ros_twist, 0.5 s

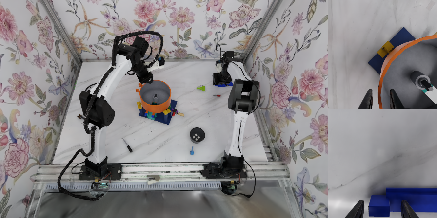R 534 -353 24, 25 2 -97, 9 -100 0, 47. L 414 67 209, 19 -33 -93, -91 -42 -4, 22. Camera -159 4 903, 50 -1 -87, -1 -100 0

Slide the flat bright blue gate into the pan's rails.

right_twist: {linear: {x: 0.000, y: -0.004, z: 0.000}, angular: {x: 0.00, y: 0.00, z: 0.00}}
right_gripper: {position: 0.048}
left_twist: {linear: {x: 0.000, y: 0.000, z: 0.000}, angular: {x: 0.00, y: 0.00, z: 0.00}}
left_gripper: {position: 0.023}
